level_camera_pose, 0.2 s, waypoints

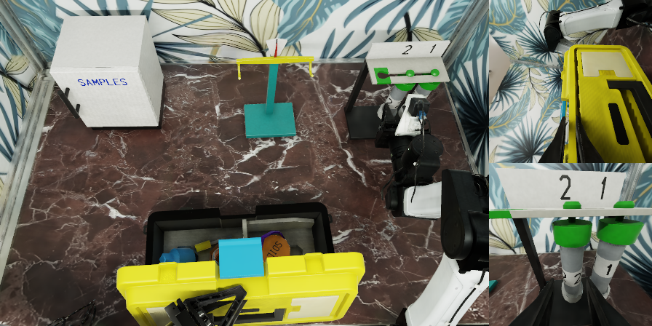R 352 722 506, 6 8 100, 100 1 -6, 44. L -10 548 69, 79 12 60, 2 97 -23, 13. Camera 843, 0 89 45, 100 0 0
R588681376506508600600501494044 L498637267579512560502597477013

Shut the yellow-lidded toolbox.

R587678367507509599600501493044 L499645265585529544493590457000
